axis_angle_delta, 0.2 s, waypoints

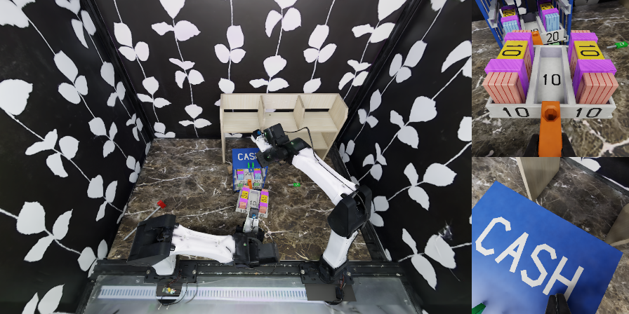R 412 -51 221, 49 34 -80, 57 -82 0, 2. L 161 -6 133, 88 -13 -47, -18 -98 -6, 16. Camera -134 55 883, 64 0 -77, 1 -100 1

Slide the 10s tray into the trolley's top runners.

right position: -0.1 -0.3 -0.5; rotation: -0.41 0.89 -0.21 1.8; gripper: 0.3
left position: -0.4 1.1 3.1; rotation: -0.77 -0.64 0.03 7.1; gripper: 0.0
